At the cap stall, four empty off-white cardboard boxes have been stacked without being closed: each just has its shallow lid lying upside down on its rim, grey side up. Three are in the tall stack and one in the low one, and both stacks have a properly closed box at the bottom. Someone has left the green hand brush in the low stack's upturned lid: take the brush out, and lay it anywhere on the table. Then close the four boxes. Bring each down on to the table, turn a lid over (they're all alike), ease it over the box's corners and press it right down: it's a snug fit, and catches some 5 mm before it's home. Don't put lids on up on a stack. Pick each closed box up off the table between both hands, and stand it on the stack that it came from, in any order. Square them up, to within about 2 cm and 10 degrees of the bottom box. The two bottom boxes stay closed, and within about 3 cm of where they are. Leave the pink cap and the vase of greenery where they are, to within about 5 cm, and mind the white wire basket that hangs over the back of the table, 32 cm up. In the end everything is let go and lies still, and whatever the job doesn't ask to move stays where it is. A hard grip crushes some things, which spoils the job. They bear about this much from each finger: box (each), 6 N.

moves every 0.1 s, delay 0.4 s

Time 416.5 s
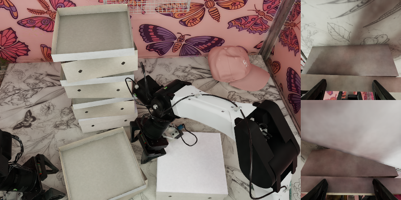C551 R490680343459589482540500408074 L438680319552582523458501591074

R495497495500505501500 L502498508499502504500
R494496492499504501500 L503496512501502505500
R491494490499502503500 L505492515503502502500
R488491490499500505500 L507491515505501500500
R487487491499498508500 L506488514505501498500
R483483489499497512500 L509484514507502496500
R484476490499497516500 L510477514509502494500
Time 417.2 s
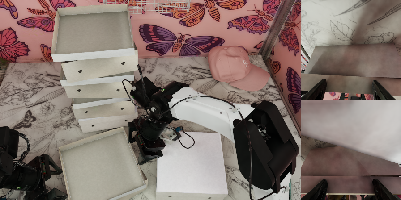C551 R488680342458589482537499407074 L440680319552584518462504593074

R485469491499496520500 L511471515510503492500
R486460494501496525500 L513462518513504490500
R489455497502496528500 L516457521516505488500
R492451499506496531500 L520451523522507486500
R493448501509495532500 L522448525525509484500
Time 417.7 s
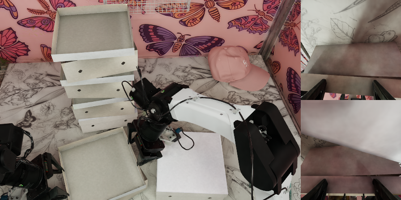C551 R488680342457589483536500407074 L441680319551585516463504593074

R497443503515495535500 L526441527532513482500
R500438507520494537500 L528435530537517481500
R504430506529493541500 L532427527545523479500
R507422505537492543500 L533421525551527479500
R509417496547491543500 L532420515557533481500
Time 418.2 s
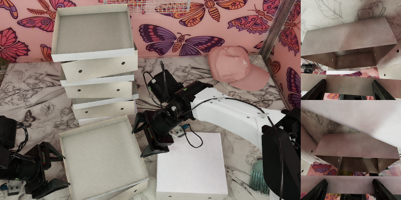C551 R492668345436577492531516406074 L444667325559576528468490594074

R510413490554489542500 L531419506561536484500
R510416479560487538500 L528424496563537488500
R511420471563486535500 L526429489564538492500
R513429461567485529500 L525439483565538496500
R515435453570485523500 L524446480567537499500
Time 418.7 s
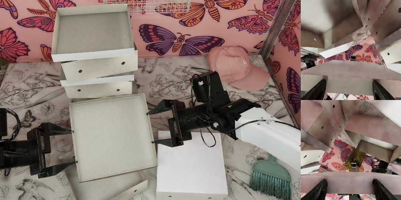C551 R500652348414549514516552416074 L452649332577549541484453587074

R517445448572485516500 L524456480568535500500
R518454445573485510500 L523464481568533501500
R517466446571486502500 L522473482566530501500
R516476447569487497500 L521479484565528500500
R512485450565488492500 L518486485563525498500
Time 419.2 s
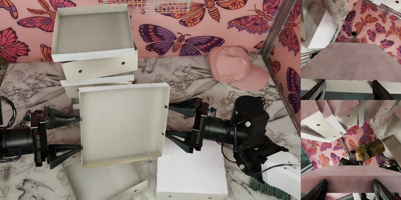C551 R509635342404504528492593463074 L461630329594521527509408539074

R509494454562488488500 L515492488560523498500
R504503460558489485500 L512497490558520497500
R502510465555490484500 L509500492557519497500
R497519472551491484500 L505507493555517498500
R494524478549491484500 L503511495554516499500
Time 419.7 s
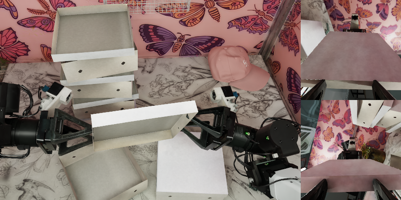C551 R518625334404482521489594531074 L469624324599515504516406471074

R489530486546491485500 L498517498552514502500
R485534493543491486500 L495519501549513504500
R481536500538491488500 L490522506544511508500
R478539505534492490500 L487524509539509512500
R477541509530493490500 L484526511533507517500
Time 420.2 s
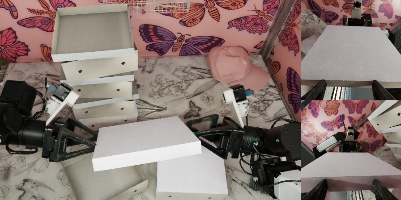C551 R520626328401488508499560580074 L470631323597522495510436424074

R476541512528494490500 L481527513529505521500
R477541514526493489500 L477529515525500526500
R479543514524492488500 L473531518523496530500
R478545512521489485500 L469532517519491531500
R478547509518487483500 L467533517515487531500
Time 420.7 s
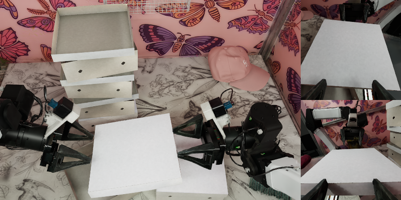C551 R512639328400501492492523597074 L464641325591541498510475404074

R479547509516484479500 L467534513510481529500
R481548509514481476500 L467533510507477526500
R479548511514479470500 L469533503505474521500
R478549512514477466500 L471533499503472518500
R479539507512481470500 L479528497503477512500
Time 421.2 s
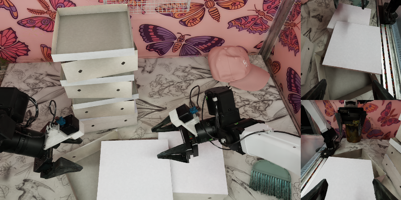C551 R501654336404521482481500598075 L455653326571569513519498402074

R482530504510485476500 L486522499503483508500
R496520497505491484500 L491510506504489504500
R503512496502495491500 L495503510504493503500
R508509495499498495500 L497497513505496501500
R507506496498499497500 L499496512505497501500
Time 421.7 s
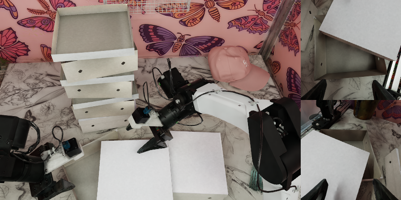C551 R486668345423556469456489589075 L446667320548583528543506410074

R505504497 L499496511505498501500
R504503497 L499496511505499501500
R503502498 L499496509505499500500
R501502498 L500497507504500500500
R500501498 L500498504
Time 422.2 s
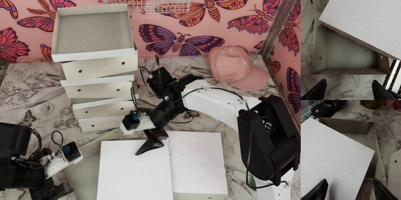C551 R485671345431565469450489586075 L445670319543585530549506413074

R500501499 L500499502
L500499500
hold
hold
hold
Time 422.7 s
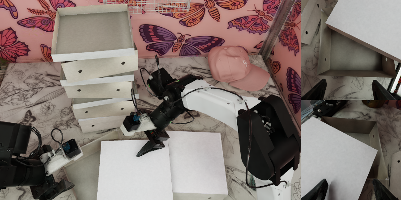C551 R486672345432565467450490586075 L445669322543584534549510414074

R503498499499502501495 L503499499500504499500
R507496498499504501495 L507499499501508497500
R522491493498510501485 L512502500500513494500
R534483490498515502487 L517504502499517491500
R545475488500519503481 L519507503498520489500
R548474489502521503487 L521508503499522487500
R548482488502523503479 L522507503501522484500
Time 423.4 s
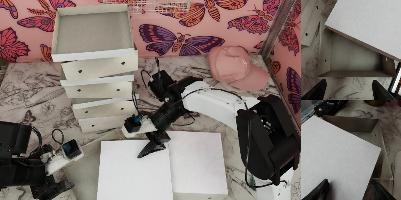C551 R488675343432565466451495587065 L446669322545583533545511411074

R547491487501524503485 L523506503503523482500
R541504486501524504476 L523507504504522479500
R535513487501522504483 L523507506505521477500
R518519489501516503485 L522509504504517479500
R504520493501511503493 L522509503502513482500
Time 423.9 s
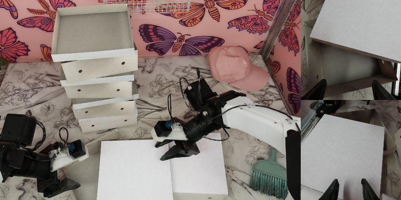C551 R508670336425564481473497596036 L450674324559579518527502404074

R494515498502506502500 L520506499501508487500
R490510499502503501500 L518505495499505491500
R490501503504502501500 L513501493499503494500
R494499505504502501500 L509499495497501495500
R498499505504502500500 L505497496496500495500
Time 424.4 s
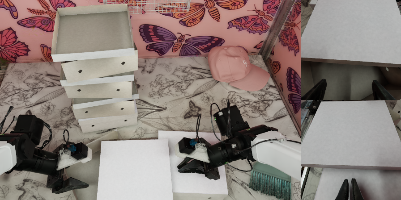C551 R520679328422563494495503600008 L456680327575566507508500400074

R499499505503502499500 L505497495496500496500
R499499504503502499500 L504498494495500496500
R499499503503502499500 L504498494495500496500
R500499503503501499500 L503499494495500497500
R500498502 L502500495496500498500
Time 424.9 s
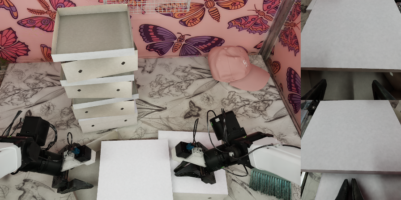C551 R518681327421561495496503600008 L459681327577564506505504400074

R500498502 L501500496497500499500
R500498501 L500500497
L500500498
hold
hold
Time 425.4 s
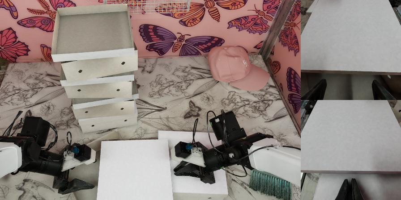C551 R518681327422562497497501600008 L460681327579561504505501400074

hold
hold
R497500501499501501500 L503500502
R494500502 L506500503500499501500
R492500501 L507499503
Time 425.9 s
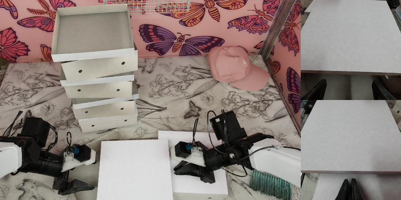C551 R518680328422562498497500600008 L460681326579561503505499400074

R492500501 L506499504501499500500
R491497500500499503500 L507495504502500498500
R489494500501498505500 L510492503503501495500
R490492499501497506500 L510490502503502495500
R490491497500497506500 L509488500502502495500
R490487496500496506500 L509484500502502495500
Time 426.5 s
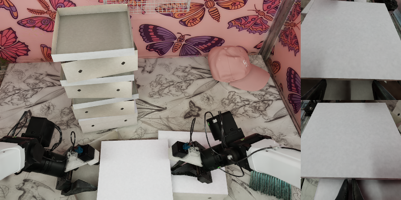C551 R515680327421561498497500600008 L463681325580560501504497400074

R491482496500496505500 L508479499502502495500
R489477496501495505500 L507475500503502496500
R488472498502494506500 L505471503503501496500
R484471504504491506500 L501473504504497499500
R480474506505488506500 L496477505505494502500
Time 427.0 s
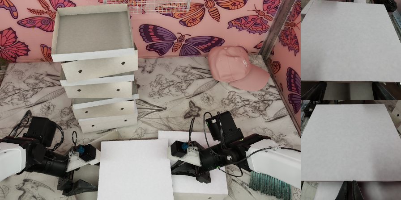C551 R515680327421561498498500600008 L464680325580560500504495400074

R473480509505484506500 L489482503505489506500
R469487511504480505500 L484486502505486508500
R465490512504478505500 L480489502504483510500
R463490511503476505500 L477492501504481512500
R461490509503475505500 L477495501503479513500
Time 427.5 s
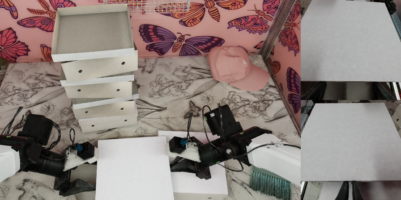C551 R513675328422562495494500600008 L462675323577564503509495401074

R460491508502475506500 L476495502503478513500
R461493506501477506500 L478495503502479512500
R462494505501478506500 L480494503502480512500
R468494504500482505500 L484494504503484510500
R473495504500485504500 L487493505504487508500
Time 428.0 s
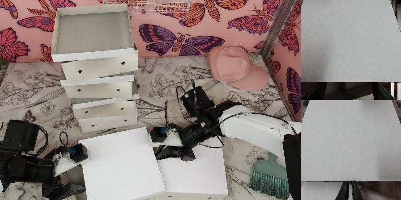C551 R502675337427565482472496596008 L454672321563575521530501405074

R481495501499490505500 L493490507505492505500
R486497500498493504500 L496489509506496503500
R491498496497495504500 L499487511507498501500
R492498496496496504500 L500486513508498500500
R493499495496496504500 L500486514509499500500
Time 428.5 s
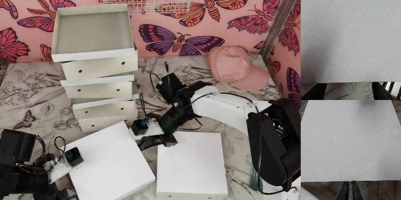C551 R491674344432567471454491588008 L447673317545584529548504413074

R493498495496497504500 L500486514509499500500
R493499495496497504500 L500486514509499500500
R494498495496497504500 L501487513508500499500
R494498496497497503500 L501491510506500499500
R495497495497498504500 L502494508505500499500
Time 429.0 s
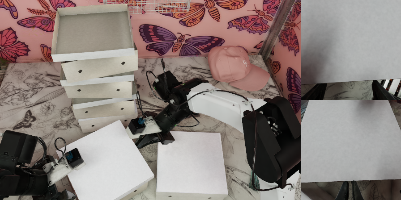C551 R490674344432567470452490587008 L446674316543586528550504413074

R495495495497498504500 L503494507505501498500
R496496494497498503500 L503495507504501498500
R497496495497499503500 L503495507504501498500
R497497495498499502500 L504495506503501498500
R497497495 L504495506503501498500
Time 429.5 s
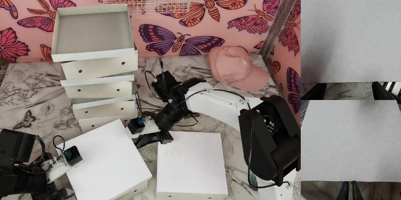C551 R489675345432566469451490586008 L445672318541585532551508414074

R497498495 L504495506503501498500
R497498496 L504495506503500498500
R497498496 L504495506503500497500
R497498495 L504495506503500497500
R497498496 L504495506503500497500
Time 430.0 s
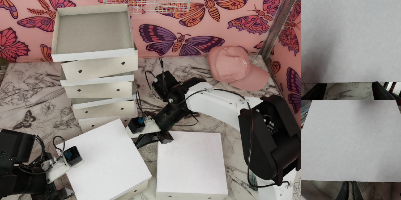C551 R489675345431565468451490586008 L445672318541585533550509414074

R497498496 L504495506503501498500
R497498496 L504495506503500497500
R497498496 L504495506503500497500
R497498496 L504495506503500497500
R499500493497499499500 L509495504502502494500
R501501490495499497500 L513495503501502491500
R501505489493499495500 L515498502500503488500
R501509489493498494500 L517501501500503486500
R497513491494498495500 L513508501500504488500
R494515493496499496500 L510511501501505490500
R489512495498499497500 L504508503502506492500
R483508496 L499506503501506493500
R479505497 L494504504500504494500
R478504495499498498500 L492504503500503494500
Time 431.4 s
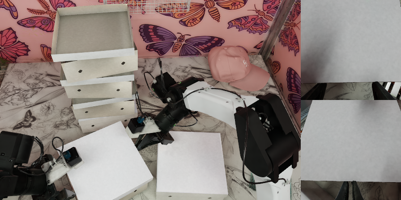C551 R490678344434566464450498587008 L446674317546583531550504414074

R482504493497498497500 L496504502499502494500
R486506491496498496500 L501505501498502492500
R490507489495498495500 L505506499497502491500
R493507488494498494500 L506508499496502491500
R493507489494498494500 L507509498496501491500
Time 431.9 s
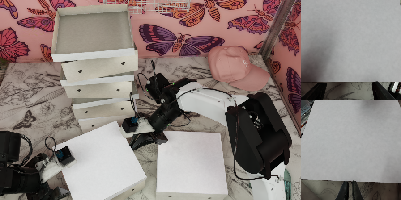C551 R484679346434566464450497587008 L440676320546583532551505414074

R494508489495498494500 L507510498496501491500
R497511490496498494500 L507511496496500491500
R500514490497499494500 L508511494496500492500
R505516492497499493500 L508512491495500493500
R509518494498499492500 L507512488494500494500
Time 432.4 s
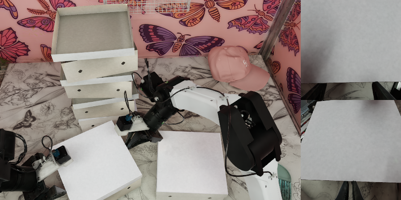C551 R482680347435566462450500587008 L438679321546584529550502413075

R514517495497500492500 L506510485492499494500
R518514498497500491500 L504508482490499494500
R518505501498501492500 L505502483491499494500
R517499505499501493500 L506496483491499494500
R514498507501502494500 L507495483491499494500
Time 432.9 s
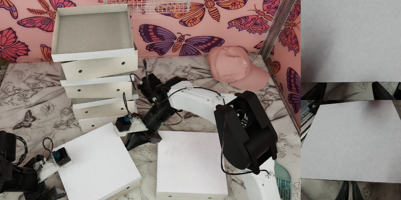C551 R482682347436566461450503586008 L437683321547584527550500413075

R513502508502502494500 L506498482490499494500
R513507506502502493500 L506502480489499495500
R513507506502502494500 L507504479489500495500
R512507507503502494500 L507504479489500495500
R512507507503502494500 L507504479489500495500
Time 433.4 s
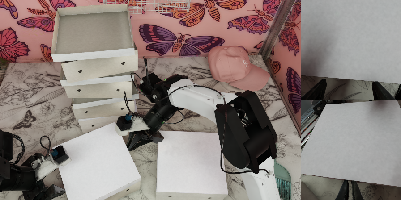C551 R484680346438566458449507586008 L436682323547583529551502414075

R512507506503501494500 L506504480490500496500
R511507506503501494500 L504504482491500498500
R509507505503501495500 L502505485492500499500
R507506505503501495500 L500505487493499500500
R506504505502501497500 L499505491495500501500
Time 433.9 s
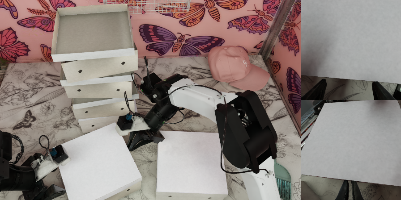C551 R484680345438566457449508586008 L437681322550582528551499414075

R504503503 L498504494497500501500
R502501502 L498504496
L498503498
L499503499
L499503499
